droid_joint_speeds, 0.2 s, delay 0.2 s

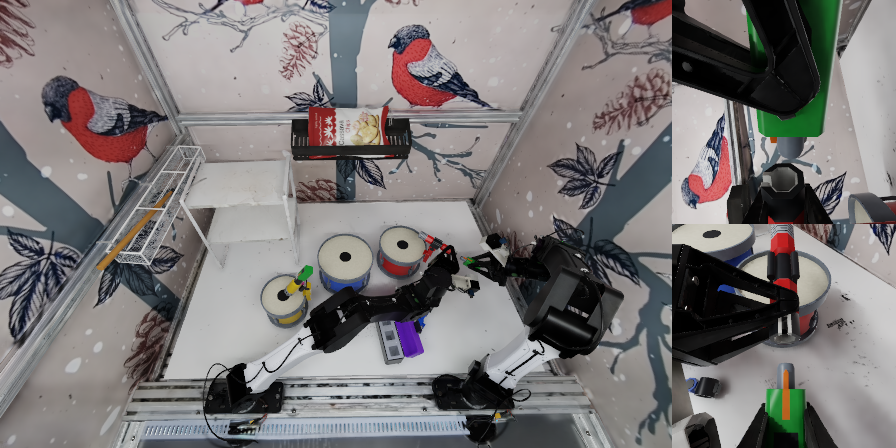R joints -36 99 71 -65 -57 -95, 322 -367 162, 46 70 -54, 84 -55 1, 24. L joints -67 151 116 38 -34 103, 362 -298 175, 85 -53 2, 13 16 -98, 22. Camera -124 59 879, 65 -1 -76, -1 -100 0

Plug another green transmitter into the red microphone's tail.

[0.00, 0.00, 0.00, 0.00, 0.00, 0.00, 1.00, 0.00, 0.00, 0.01, -0.02, -0.01, -0.02, 1.00]
